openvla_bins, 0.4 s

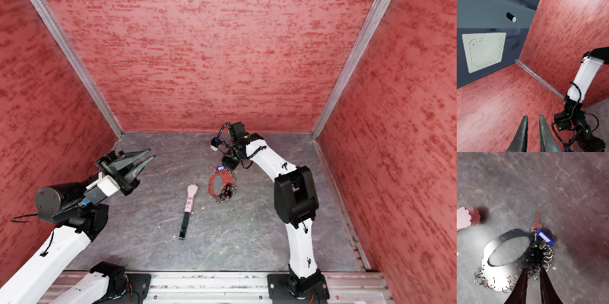R -13 52 849, -43 37 83, 51 -66 56, 12. L -187 8 434, 86 -49 -12, 51 80 32, 11. Camera 798, 1 -64 -77

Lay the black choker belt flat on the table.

128 128 128 128 128 128 34 128 128 128 128 128 128 32
